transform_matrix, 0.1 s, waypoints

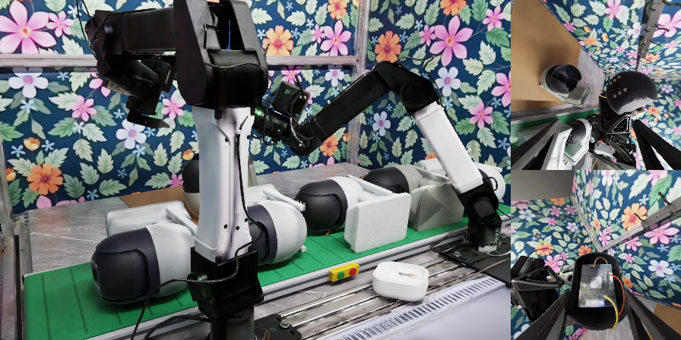R 443 118 318, 63 67 40, 77 -45 -46, 73. L 405 228 311, 54 -72 -44, 16 -42 89, 96. Camera -436 544 411, 81 -51 -27, -53 -85 1
right matrix: 0.131 0.768 0.627 0.443 -0.591 -0.447 0.671 0.118 0.796 -0.458 0.396 0.318; gripper: 0.073
left matrix: 0.830 0.156 0.535 0.405 0.546 -0.423 -0.723 0.228 0.114 0.893 -0.436 0.311; gripper: 0.096

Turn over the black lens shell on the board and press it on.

right matrix: 0.095 0.767 0.635 0.436 -0.719 -0.388 0.577 0.105 0.688 -0.511 0.514 0.328; gripper: 0.067
left matrix: 0.800 0.389 0.456 0.432 0.523 -0.082 -0.848 0.209 -0.293 0.918 -0.269 0.328
